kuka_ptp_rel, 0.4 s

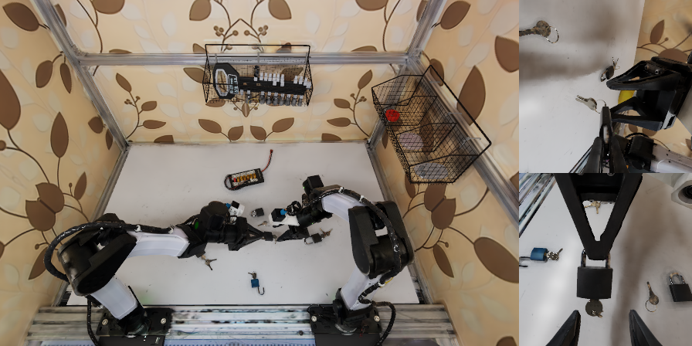R joints 12 96 53 -43 -49 -88, 246 -121 84, -12 75 -65, 98 19 4, 43. L joints -48 95 38 24 27 -74, 226 -57 105, 16 -87 -47, 10 -46 88, 3. Camera -156 -61 892, 63 0 -78, -1 -100 -1

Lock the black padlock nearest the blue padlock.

R: PTP_REL {A1 0.11, A2 -0.25, A3 -0.12, A4 0.24, A5 0.13, A6 0.51}
R: GRIP(43.4)
L: GRIP(0.0)
